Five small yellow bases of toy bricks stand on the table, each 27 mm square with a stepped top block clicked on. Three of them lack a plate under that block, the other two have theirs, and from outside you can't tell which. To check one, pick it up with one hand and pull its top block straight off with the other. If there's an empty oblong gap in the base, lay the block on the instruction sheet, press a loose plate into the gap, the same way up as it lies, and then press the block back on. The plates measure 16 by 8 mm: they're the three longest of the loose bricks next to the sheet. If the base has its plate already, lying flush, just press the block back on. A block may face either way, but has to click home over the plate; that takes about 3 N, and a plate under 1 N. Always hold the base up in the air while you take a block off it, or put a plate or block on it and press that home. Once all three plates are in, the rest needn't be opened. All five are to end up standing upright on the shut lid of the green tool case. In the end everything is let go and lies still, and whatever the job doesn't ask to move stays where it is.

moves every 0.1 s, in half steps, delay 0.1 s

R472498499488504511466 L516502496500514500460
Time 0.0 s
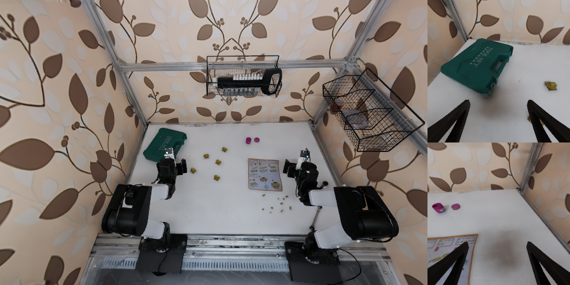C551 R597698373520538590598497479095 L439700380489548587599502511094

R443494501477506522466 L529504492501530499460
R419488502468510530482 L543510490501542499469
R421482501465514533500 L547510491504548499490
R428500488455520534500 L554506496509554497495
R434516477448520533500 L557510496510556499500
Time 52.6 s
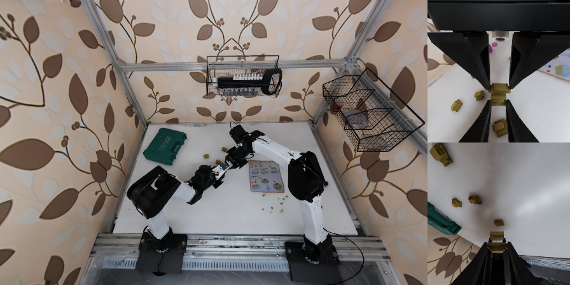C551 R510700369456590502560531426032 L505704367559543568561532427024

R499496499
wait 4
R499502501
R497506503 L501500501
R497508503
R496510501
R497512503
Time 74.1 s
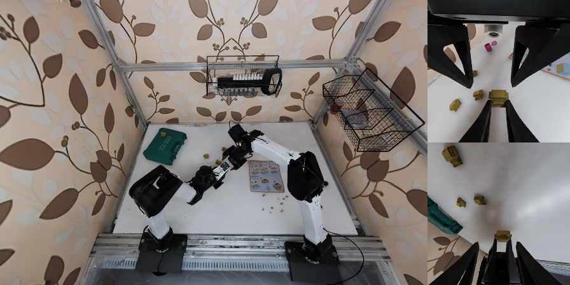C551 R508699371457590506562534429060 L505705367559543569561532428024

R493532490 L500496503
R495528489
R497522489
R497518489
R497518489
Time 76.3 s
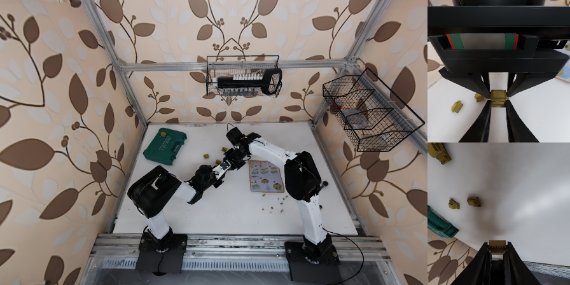C551 R508703370459591504562531428032 L506703367559542569561532428024

R512464492483500488490 L496510496
R513462488482498490490 L495516494496500504490
R516458485486498494490 L493520493494500505490
R517454484489498497490 L492524491493500507490
R515456483498500507490 L490528490491498508490
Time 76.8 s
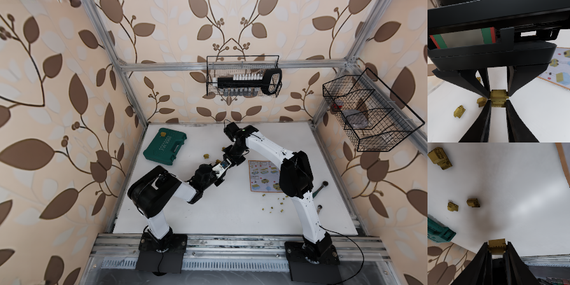C551 R509699370467594498564520426032 L507700368562537569561532428024

R510458485507498513490 L487530493490498510490
R506464486514498517490 L486530494491496508490
R500458494521498522490 L489510500
R491456508523498522490 L500486506506498495490
R487460515519498518490 L508472509509500492490
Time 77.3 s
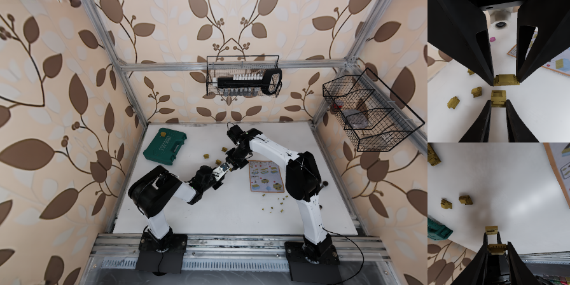C551 R511699366463593499563525427032 L504707366557548567560532426024

R488464517514498515490 L511470509510502490490
R493466513510498510490 L511472509509502492490
R496468507508498509490 L510474507509502492490
R498470504507498507490 L507482504506500495490
R498470504505498506490 L504488504
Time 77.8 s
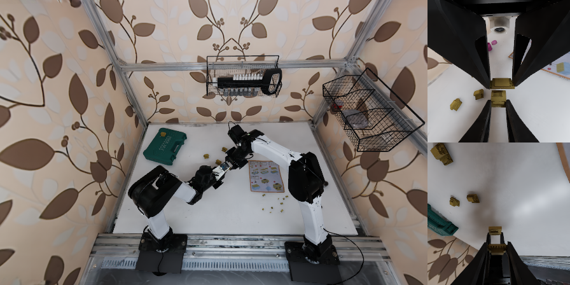C551 R510698367460592503563529428032 L505705367558543569561532428024

R500478503504498504490 L503494503
R501488501
R499496501
hold
hold
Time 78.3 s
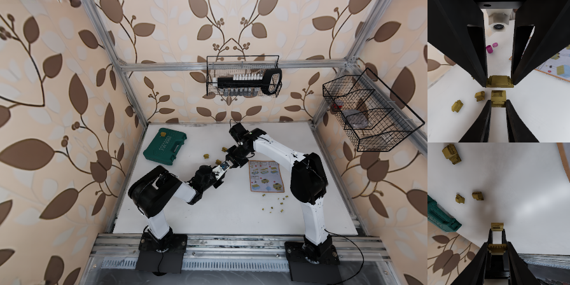C551 R510695367458591504562532429032 L505704367559542569561533428024

R526510492495500494490
R554518485489502491490
R578528475483502485490
R591540474479502481490
R588548477478498480490
R585556480477496478490
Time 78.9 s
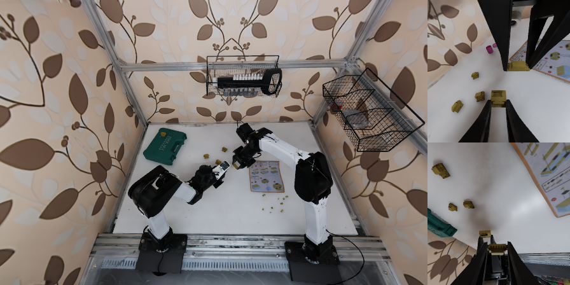C551 R521697367462593500562525426032 L505704367559542569561532428024

R587564481475496477490
R590576481474496475490
R592588481470496474490
R569582476472496477490
R569582476470496477490
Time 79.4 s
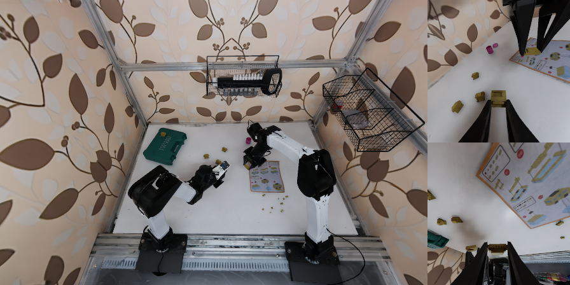C551 R537704368470595492564513424032 L505704367559542569561532428024

R573578478471498475490
R583584480468498475490
R567568483474498478490
R544562486481498482490
R519554485486496488490
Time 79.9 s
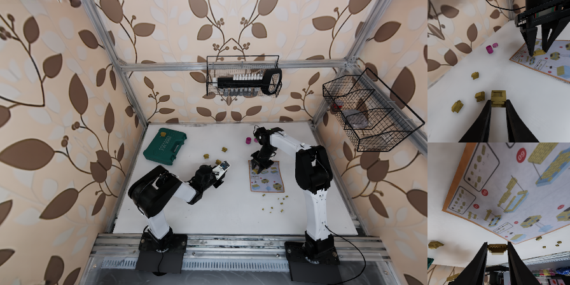C551 R549713368479596482564500423032 L505704367559542569561532428024

R506552483488496490490
R505556485487496493490
R503554483487498493490
R503550483487498493490
R503546480487498493490
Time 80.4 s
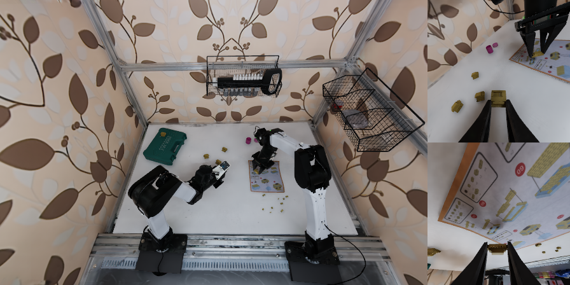C551 R548716369479596483565501424032 L505704367559542569561532428024

R506546478486498491490
R505544476486498491518
R506542475485498493518
R506542475485498493517
R506542475485498493500
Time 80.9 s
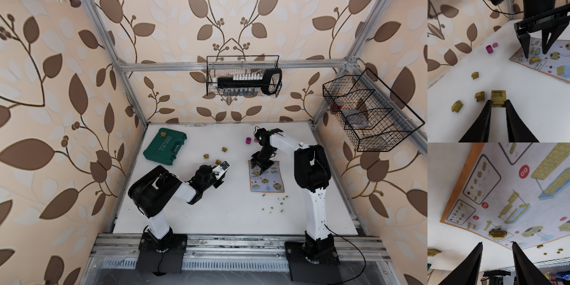C551 R548717369479596483565500424049 L505704367559542569561532428024

R505538476486498491500
R505522482490500493500
R502490493
R501474499
R504462493497484497500
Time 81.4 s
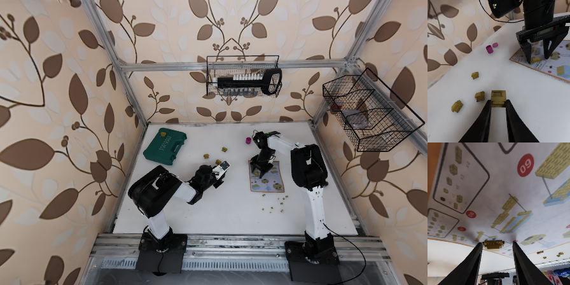C551 R549721367482596478566495425049 L505704367559542569561532428024

R506456492499468499500
R513462476500454500500
R519470462501448501500
R525476448501444501500
R530474441503442503500
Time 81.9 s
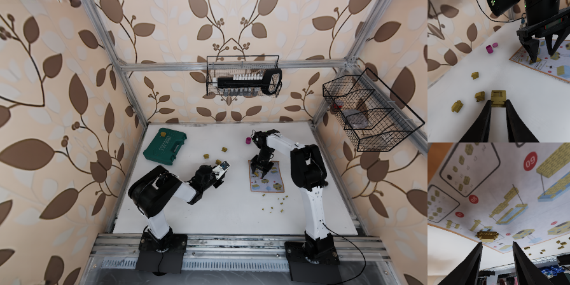C551 R551719362488595471582493443049 L505704367559542569561532428024

R533468444507440504500
R530466450510440507500
R528468457513440507500
R525472460514440509500
R525476462514440509500
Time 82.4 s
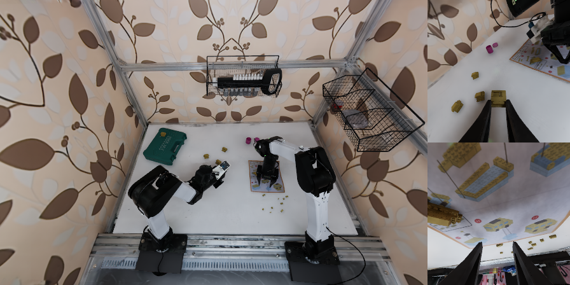C551 R557718348498594466597493475049 L505704367559542569561532428024

R525478462514440509500
R525478462514440509500
R525478462514440509500
R524480464514440509500
R524482464514440509500
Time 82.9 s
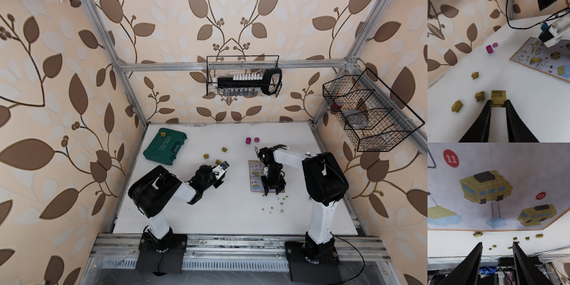C551 R563717336506594468599497511049 L505704367559542569561532428024

R524484464514440509500
R524486464513442507500
R522486468513446507500
R518486475511452509500
R513486482510458507500
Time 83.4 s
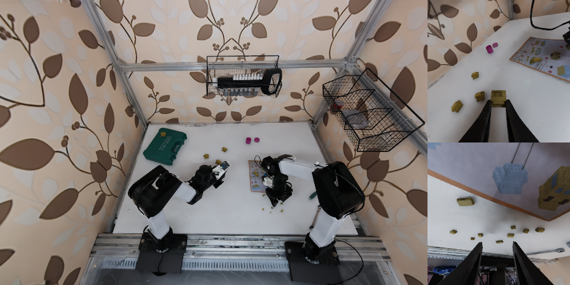C551 R569717325514595472590500544049 L505704367559542569561532428024

R507488496510470507500
R504488496510476507493
R504488496508480506493
R504488493508480506495
R503488494508482506500
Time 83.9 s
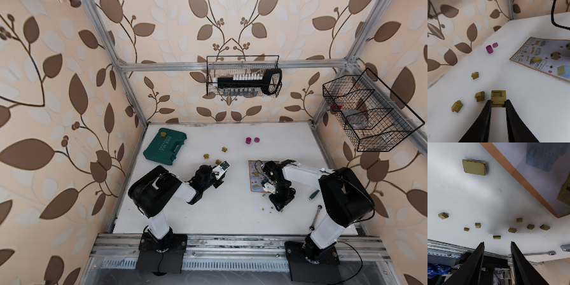C551 R571717321517595475581501558043 L505704367559542569561532428024

R503488494508482506500
R503488494508484506500
R501488499510486505500
R500488503508490506500
R497488506507494504500
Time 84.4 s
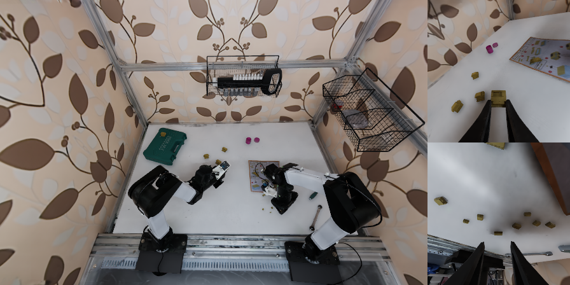C551 R572717318518596478575501566042 L505704367559542569561532428024

R497490508507498504500
R496490507507500504500
R496490507507500504500
R496488507507500504500
R496490507507500504500
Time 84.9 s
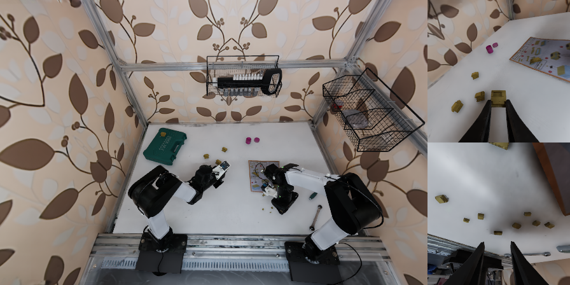C551 R572717319518596479574501567042 L505704367559542569561532428024

R498494504
R499498501
hold
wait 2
R499510501500506500494
R497516503500508500494
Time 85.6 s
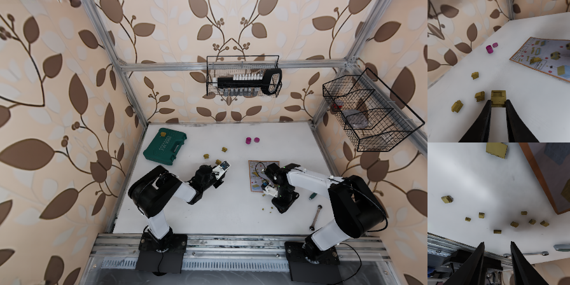C551 R572716319517597481574500567040 L505704367559542569561532428024

R497520503500512500500
R497522500499512499500
R499526499496510498500
R497526497496508498500
R497526497496508498500
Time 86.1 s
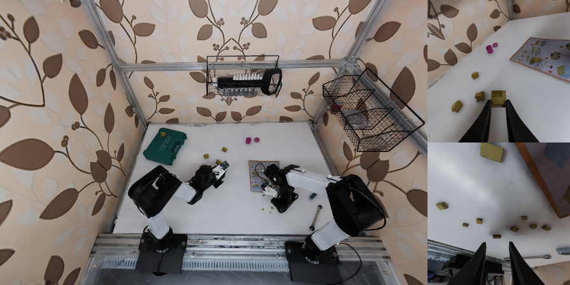C551 R572719320516597482576499566037 L505704367559542569561532428024

R497522497497506500500
R499516499497506500500
R499512499497506500500
R497510497497506500500
R499510496496506498500
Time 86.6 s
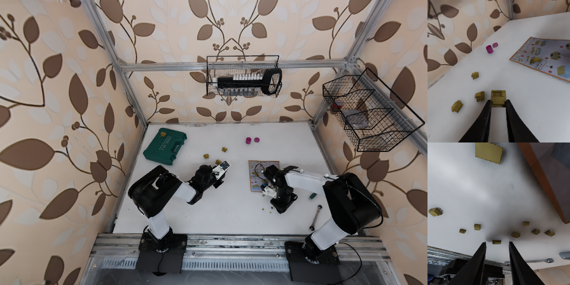C551 R571720320516597483576499565037 L505704367559542569561532428024

R500510494496506498500
R500508494496506498500
R499504496
R499500499
hold
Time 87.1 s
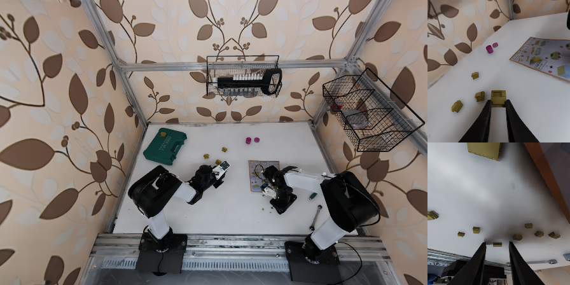C551 R571721320516597481578499563037 L505704367559542569561532428024

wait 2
R500504500
R500508500
R500508500
R500506500
R500506500500498500464
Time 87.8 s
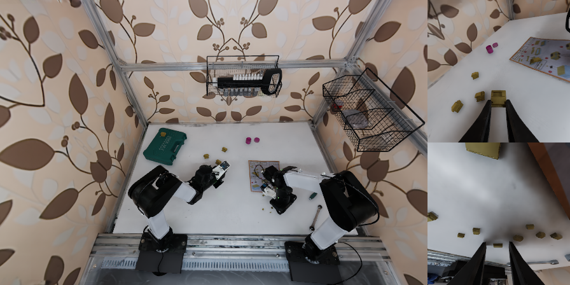C551 R571722319516597480578500563037 L505704367559542569561532428024

R500506500500498500464
R500506503500498500485
R500506500501500501488
R500506500501500501488
R499506501501498501488
R499488501500514506490
R497470500501530510490
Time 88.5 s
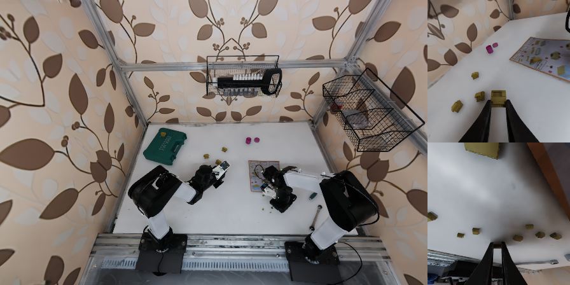C551 R572722319516597480578500562013 L505704367559542569561532428024

R486456508501544513490
R475444518502550514490
R454444536504552516490
R442450544504554516490
R435454548501556516490
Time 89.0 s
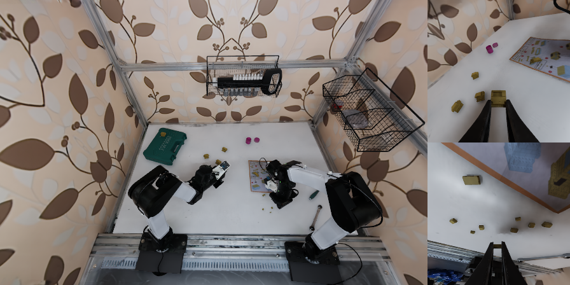C551 R567715324502598480593506537013 L505704367559542569561532428024

R432460548497556514490
R429464548494556514490
R427464547497556514490
R425464549497556514490
R426464550498556516490
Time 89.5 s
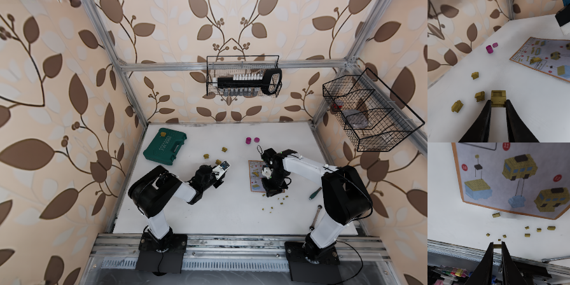C551 R554709335487597482599514504013 L505704367559542569561532428024

R426464553498558516490
R425464555498558516490
R422462560501558516490
R420462564502556517490
R420462567502558517490
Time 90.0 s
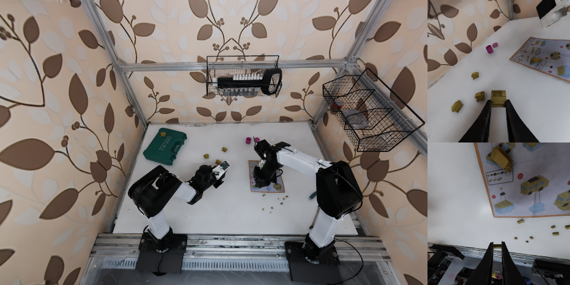C551 R541704345474596487593521470013 L505704367559542569561532428024

R422462569502558517490
R420462570504558516490
R420462570505558517490
R419462571505556517490
R416462574505556517490
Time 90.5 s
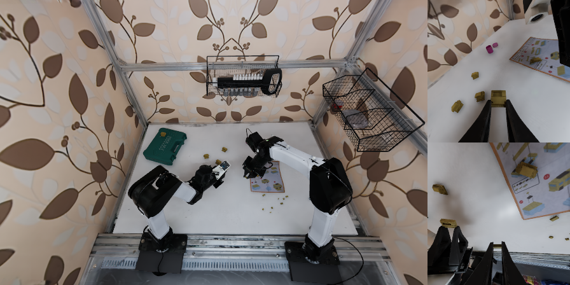C551 R528699355464593497575527440013 L505704367559542569561532428024

R438470559507542513490
R438474553507528510490
R444480548507516504490
R438480551508510503490
R447486540507506502490
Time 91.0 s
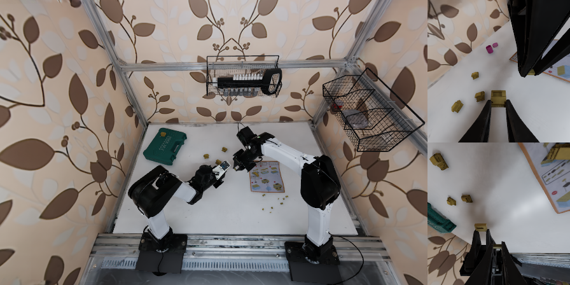C551 R515696364459591504562532428013 L505704367559542569561532428024

R461488529506506500490
R474496525504504499490
R481500521507504499490
R484506518507502499490
R484506515507500499490
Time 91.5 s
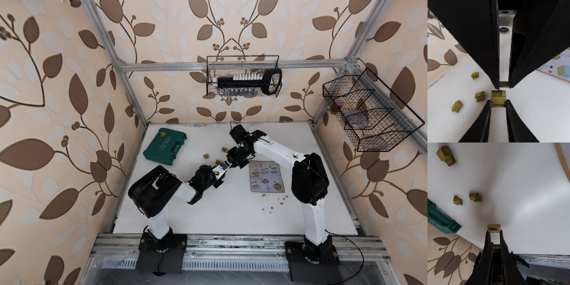C551 R511697366459591504560531426013 L505704367559542569561532428025

R485508517508500500490
R485510519508500500490
R485508522511500500490
R488506519510500499490
R488504517508500500490
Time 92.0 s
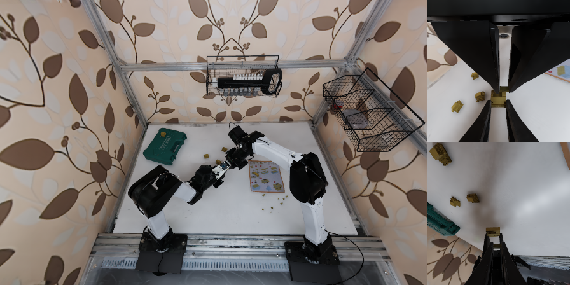C551 R510699367459591504560530426013 L505704367559542569561532428025

R491500514508498500490
R491498514508498500490
R491498514508498500490
R491498514508500500490
R493498513508500500490
R494496511506500500490
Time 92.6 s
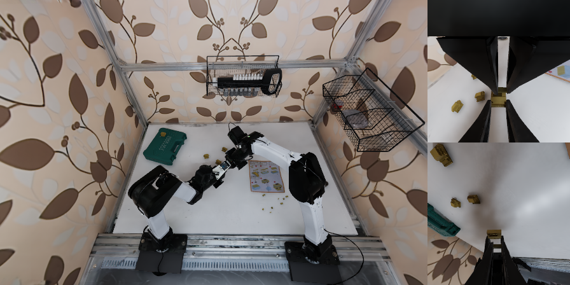C551 R509699368459591506560531426013 L505704367559542569561532428025

R497496508
R498496504
R500496503
R500494503
R499494501
R499494501
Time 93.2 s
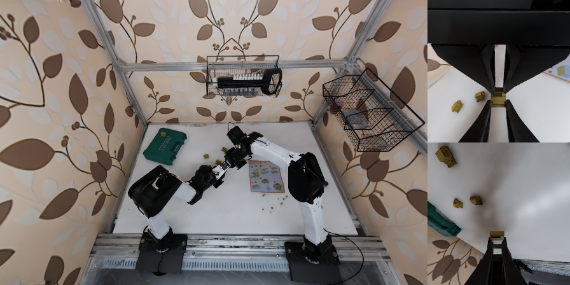C551 R508699369459591507560532427013 L505704367559542569561532428025

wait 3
R500506500
R497510500 L503500500
R496512501
R497516500
R499516501
R497516500
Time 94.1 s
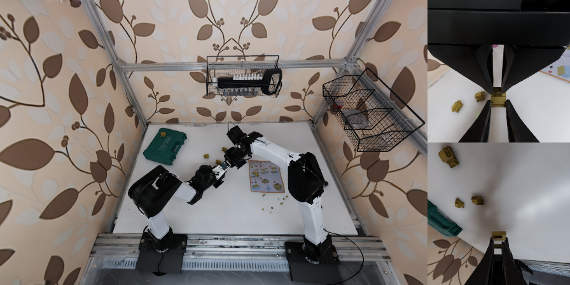C551 R508700369459591507560533427013 L505704367559542569561532428025

R497516500
R497518500
R499518499
R499516499
R500512497
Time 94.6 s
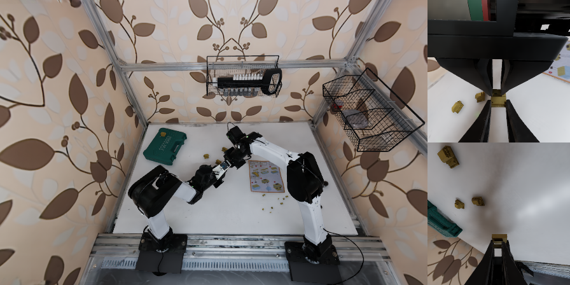C551 R508701370459591508560533427013 L505704367559542569561532428025

R500512497
R500512497
R502512496
R502510496
R502508496
R502508496
R502508496
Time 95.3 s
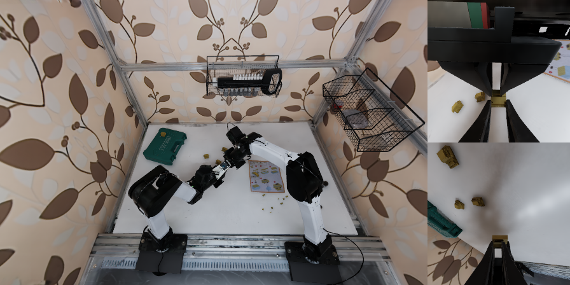C551 R508701370459591508560533427013 L505704367559542569561532428025

R502506496
R500504497
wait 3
R500504500
R500506503
R498512504
R497516506
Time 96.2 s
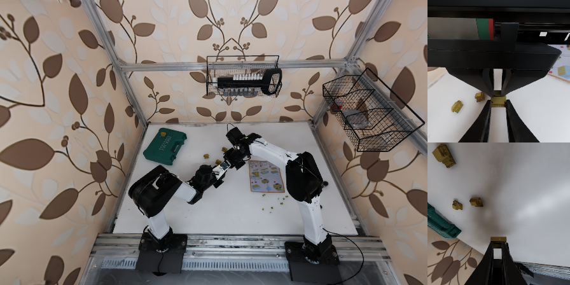C551 R507703370459591507560533427013 L505704367559543569561532428025

R494522508
R493530510500498500490 L501494501
R490548515507502493490 L503490503
R487564521516506488490 L506486503504502496490
R489564524525510482490 L508478503506504495490
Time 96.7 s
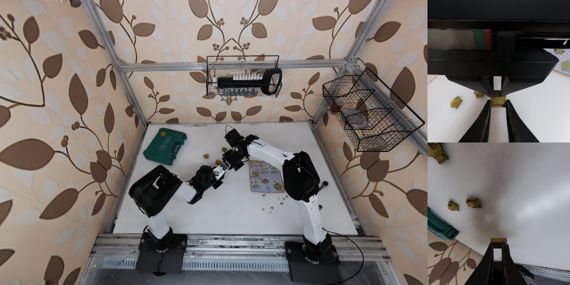C551 R505707370459591507561533428013 L503708367555548569562532428025

R495562527530514480490 L514470503509506492490
R502548528519512479490 L520458506512506486490
R509538530511510473490 L527450508515506483490
R518512525513508473490 L528446509515506483490
R526490516515508475490 L529448508515508483490
